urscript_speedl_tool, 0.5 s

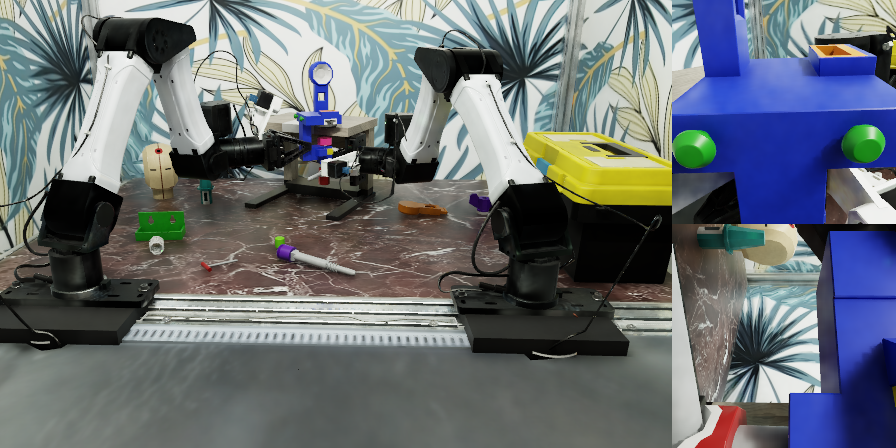R -28 242 1153, -92 2 39, -2 -100 1, 0. L -66 206 1089, 94 -3 34, 34 1 -94, 26. Camera 354, 0 32 95, 100 0 0

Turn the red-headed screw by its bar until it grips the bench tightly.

speedl(in_tool([-0.016, 0.005, -0.024, -0.02, -0.04, -0.02]), a=5) # right
rq_move(255) # right
speedl(in_tool([0.001, 0.000, 0.000, 0.00, 0.00, 0.00]), a=5) # left
rq_move(255) # left
